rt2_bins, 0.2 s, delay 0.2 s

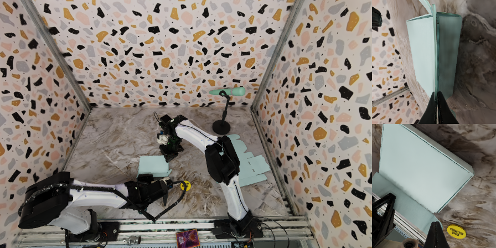R 281 4 104, -22 29 -93, 50 -78 -36, 0. L 212 94 67, 80 5 -60, -60 -2 -80, 1. Camera -142 -67 858, 66 -3 -75, -2 -100 1

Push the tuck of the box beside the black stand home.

0 126 127 124 130 126 129 254 128 128 128 129 128 128 255
